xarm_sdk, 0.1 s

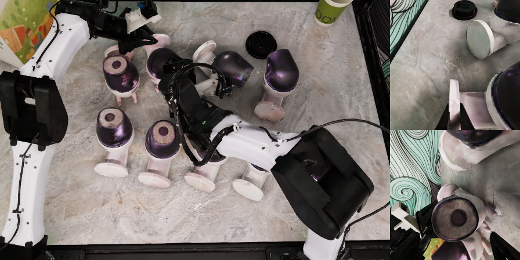R 421 3 106, 85 21 -49, -48 -9 -87, 90. L 558 66 66, 18 -77 -61, -98 -18 -6, 12. Camera -1 -21 828, 37 -3 -93, -1 -100 2
right.set_servo_cartesian([421.0, 3.1, 105.8, -119.3, 1.6, -76.6])
right.set_gripper_position(816)
left.set_servo_cartesian([558.2, 65.6, 66.3, -174.5, -51.9, -84.1])
left.set_gripper_position(109)

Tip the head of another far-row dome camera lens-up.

right.set_servo_cartesian([444.3, 2.9, 96.6, -118.8, 5.9, -80.9])
right.set_gripper_position(809)
left.set_servo_cartesian([559.5, 64.6, 68.3, -174.5, -51.9, -83.9])
left.set_gripper_position(0)
